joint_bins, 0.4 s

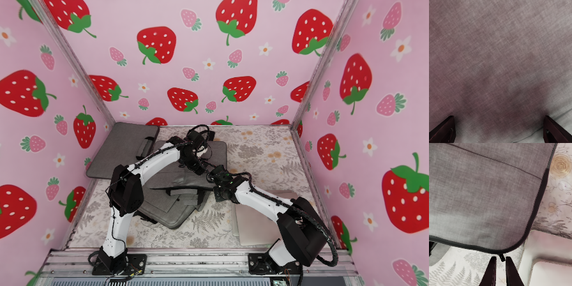R joints 41 87 54 -36 9 25, 270 -114 68, 37 11 -92, 23 -97 -2, 13. L joints -36 128 113 -61 0 0, 400 22 83, 20 -14 -97, -58 -81 0, 89. Camera -92 -88 879, 63 1 -78, 0 -100 -2

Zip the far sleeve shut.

137 136 137 123 135 147 23 128 128 128 128 128 128 249
